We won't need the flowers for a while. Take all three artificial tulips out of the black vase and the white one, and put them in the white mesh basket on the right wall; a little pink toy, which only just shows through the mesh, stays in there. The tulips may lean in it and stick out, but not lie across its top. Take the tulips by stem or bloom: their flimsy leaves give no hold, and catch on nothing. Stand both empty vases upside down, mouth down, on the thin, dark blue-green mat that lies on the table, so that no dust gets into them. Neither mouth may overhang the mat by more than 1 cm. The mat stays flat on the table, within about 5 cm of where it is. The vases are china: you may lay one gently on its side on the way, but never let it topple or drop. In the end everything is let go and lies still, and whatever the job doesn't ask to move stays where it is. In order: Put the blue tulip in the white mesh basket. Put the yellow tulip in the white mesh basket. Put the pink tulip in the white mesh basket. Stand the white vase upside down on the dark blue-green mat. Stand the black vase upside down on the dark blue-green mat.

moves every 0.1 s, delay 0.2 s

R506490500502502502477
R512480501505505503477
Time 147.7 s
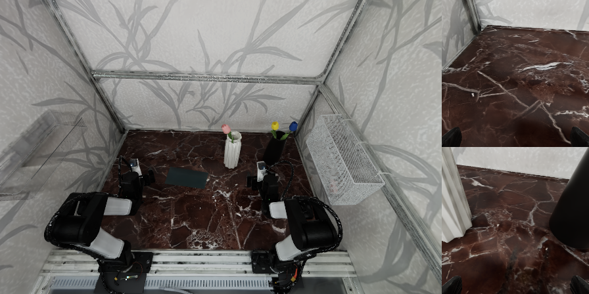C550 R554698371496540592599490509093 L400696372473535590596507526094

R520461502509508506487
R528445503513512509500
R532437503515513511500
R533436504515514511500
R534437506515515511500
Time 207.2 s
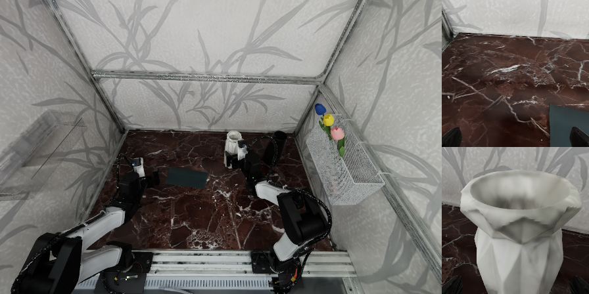C550 R522674392470524592595499531093 L417680364494537593600499507094

R493494522 L534483480491512494500
R495495515 L534482479491512494500
R497496509 L532482479492512495500
R499497504 L529483481493511495500
R499497503 L522487485494509496500
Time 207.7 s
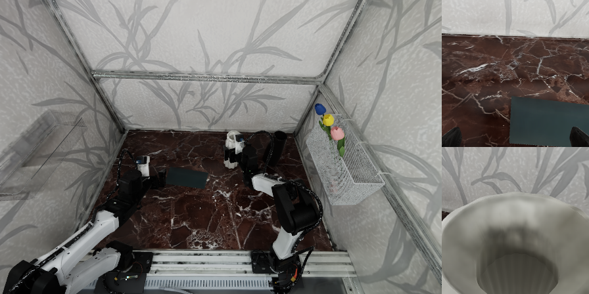C550 R520673398470523593595499531093 L431671357512542590599492491094

R499497503 L519489487494507497500
R499496503 L517490488495506497500
R499497503 L516487490497506497500
R499498502 L513487491498505497500
L510488493498504497500
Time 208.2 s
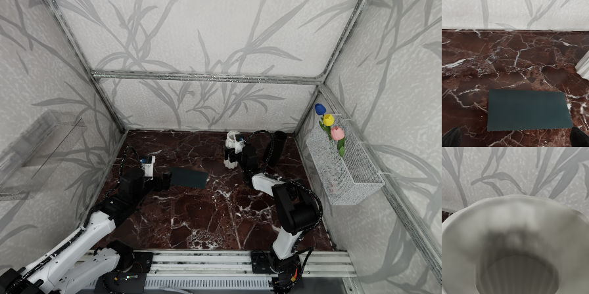C550 R520672399470523593595499531093 L438667353522547586598488482094

L510488494499503497500
L509488494499503498500
L509487494500503498500
L508486495500503498500
L506488496500502498500
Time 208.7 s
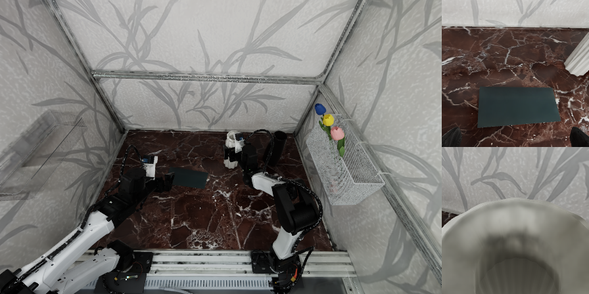C550 R520672399470524592595499531093 L442665351526548584597486479094

L504489497
L503491498
R500499500501500500460 L503492498
R500499500501500500460 L503491499
R500499500501500500472 L503491499
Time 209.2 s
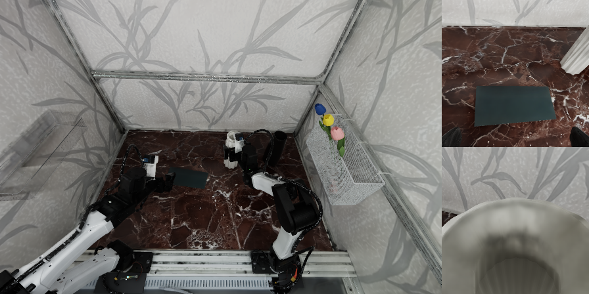C550 R520672399470524592595499531079 L442664350527549583596485478094

R500499500501500500472 L502492499
R500499500501500500472 L501495499
hold
hold
hold
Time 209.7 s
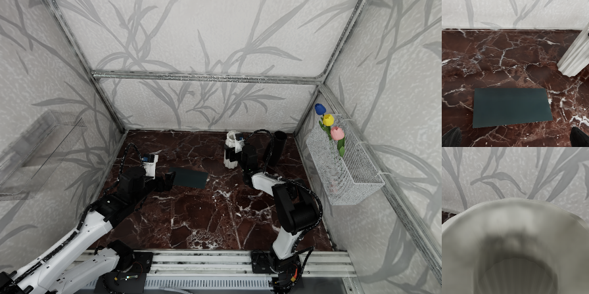C550 R520672399470524592595499531079 L443662350528548583596484477094

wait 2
R500485500
R500472499
R500457499500500502490
R500444497501500503490
R500430494503501505490
R500430494506501506490
